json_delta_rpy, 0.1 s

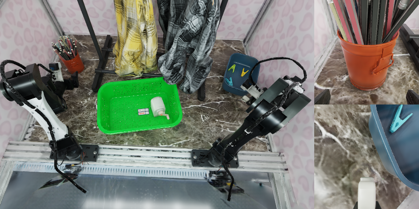R 270 -492 68, 38 20 -90, 73 -66 16, 17. L 389 424 72, 97 0 -23, 0 -100 1, 93. Camera -188 -47 857, 47 0 -88, 4 -100 2

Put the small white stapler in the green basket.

{"right": {"position": {"x": -4.5, "y": 13.5, "z": 3.1}, "rotation": {"roll": 0.4, "pitch": 0.2, "yaw": -0.5}, "grip": 0.00}, "left": {"grip": 1.00}}
